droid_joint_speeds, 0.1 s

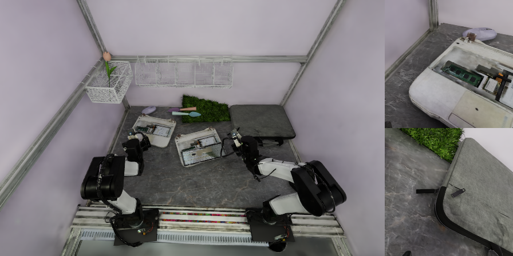R joints 23 80 27 24 22 -25, 368 -229 110, 88 -6 -46, 22 -82 53, 57. L joints -2 89 22 49 -14 -6, 391 357 108, 91 27 -32, 29 -96 2, 91. Camera -139 49 858, 63 -1 -78, -2 -100 0

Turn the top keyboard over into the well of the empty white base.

[0.62, 0.37, 0.50, -0.23, 0.10, -0.98, 0.71, 0.00, 0.00, 0.00, 0.00, 0.00, 0.00, 0.00]
